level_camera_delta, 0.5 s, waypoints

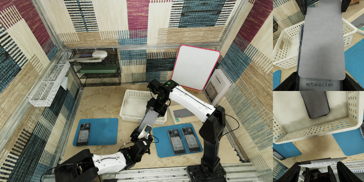R 92 691 411, -24 97 -3, 87 20 -45, 68. L 26 755 321, 24 40 89, 88 29 -37, 76. Camera 879, -2 76 65, 100 2 0

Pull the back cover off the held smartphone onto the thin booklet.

R616486553496531502495 L376522479476478497483
